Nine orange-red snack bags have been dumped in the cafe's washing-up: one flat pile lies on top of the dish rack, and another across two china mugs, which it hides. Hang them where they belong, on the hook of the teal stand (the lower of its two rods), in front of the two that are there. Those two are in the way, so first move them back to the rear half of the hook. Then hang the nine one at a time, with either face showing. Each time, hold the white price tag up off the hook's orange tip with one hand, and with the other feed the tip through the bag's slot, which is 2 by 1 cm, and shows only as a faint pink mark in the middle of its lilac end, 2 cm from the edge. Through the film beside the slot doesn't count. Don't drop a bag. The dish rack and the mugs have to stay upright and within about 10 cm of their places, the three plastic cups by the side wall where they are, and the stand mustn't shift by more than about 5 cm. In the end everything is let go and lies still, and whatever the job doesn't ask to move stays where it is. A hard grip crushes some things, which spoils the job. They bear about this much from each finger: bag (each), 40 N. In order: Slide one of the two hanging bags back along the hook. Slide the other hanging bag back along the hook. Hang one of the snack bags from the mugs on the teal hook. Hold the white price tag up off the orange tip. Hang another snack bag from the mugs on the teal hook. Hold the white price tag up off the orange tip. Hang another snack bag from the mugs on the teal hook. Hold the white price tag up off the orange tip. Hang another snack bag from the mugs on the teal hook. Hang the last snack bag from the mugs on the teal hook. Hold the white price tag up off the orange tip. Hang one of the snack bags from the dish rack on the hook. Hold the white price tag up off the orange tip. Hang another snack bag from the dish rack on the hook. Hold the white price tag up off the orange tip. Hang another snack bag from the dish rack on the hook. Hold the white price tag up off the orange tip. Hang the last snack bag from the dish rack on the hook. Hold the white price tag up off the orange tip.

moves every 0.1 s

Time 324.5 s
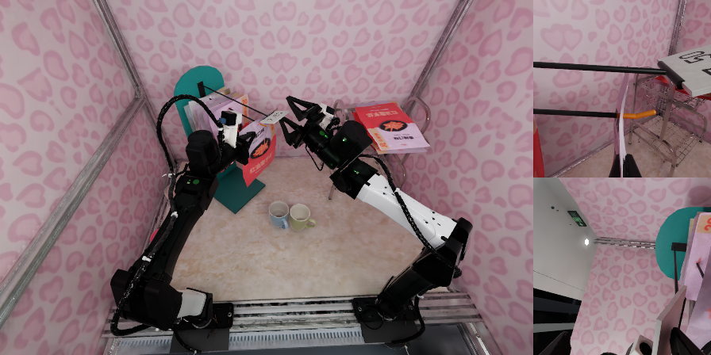C550 R510583380434467567477594524069 L490605384565499576576493436003

L502502502
L501501501
hold
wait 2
R500510501 L489501510
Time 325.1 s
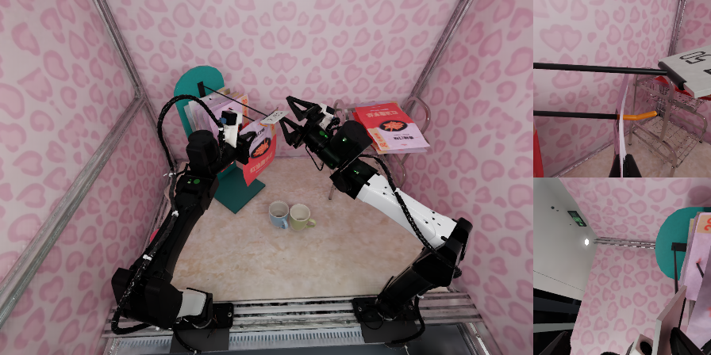C550 R510583380434467567477594523069 L490605384565498576576493435003

R500520501 L477502520
R501524500 L471501525
R499519500503500503500 L467499527
R499510499507500506500 L470497524
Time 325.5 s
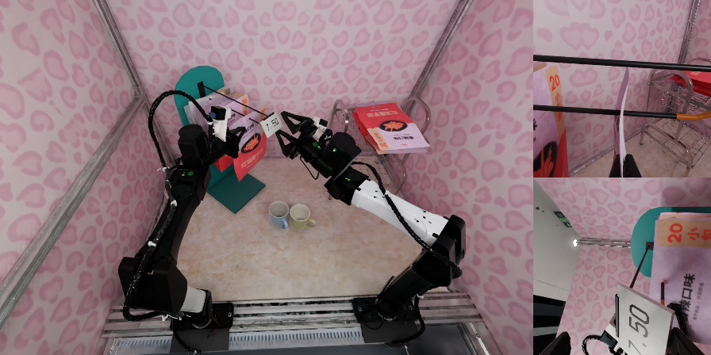C550 R507596382433472568480596520069 L481606393563499578578493437003

R499501498508500508500 L478496517
R505507496505501504500 L481497514
R511516493500501501500 L483498512
R526515490498504499500 L486497510
